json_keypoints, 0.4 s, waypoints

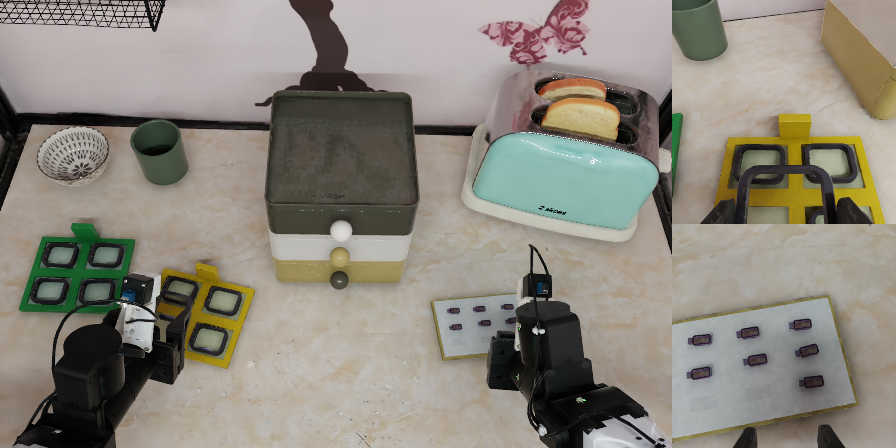R 324 -254 68, 65 -3 -76, -6 -100 -1, 33. L 350 217 97, 88 -21 -43, -24 -97 -1, 49. Camera 5 0 867, 54 -1 -84, 1 -100 2
{"right": {"points": [245.3, -250.8, 158.6, 325.1, -227.6, 68.1, 322.0, -280.6, 67.3]}, "left": {"points": [244.2, 242.0, 148.6, 341.4, 183.5, 96.2, 357.7, 250.7, 97.3]}}

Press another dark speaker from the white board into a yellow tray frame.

{"right": {"points": [246.5, -277.1, 141.3, 342.1, -248.3, 69.8, 344.0, -301.4, 70.6]}, "left": {"points": [250.1, 266.0, 129.6, 341.4, 215.5, 64.3, 354.6, 267.9, 64.7]}}
